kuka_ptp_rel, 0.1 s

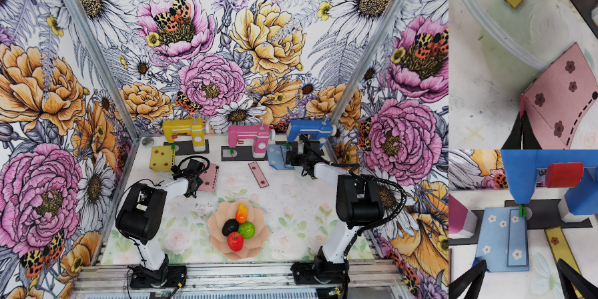R joints -1 106 64 0 2 2, 497 -312 104, 75 -3 -66, -5 -100 -1, 94. L joints -19 101 54 -18 -14 -63, 376 214 35, 47 9 -88, 65 -70 28, 3. Camera -136 68 912, 64 -2 -76, -2 -100 0

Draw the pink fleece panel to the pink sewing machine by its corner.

R: GRIP(94.1)
L: PTP_REL {A1 -1.28, A2 2.75, A3 3.55, A4 -1.62, A5 -0.66, A6 -1.80}
L: GRIP(0.0)
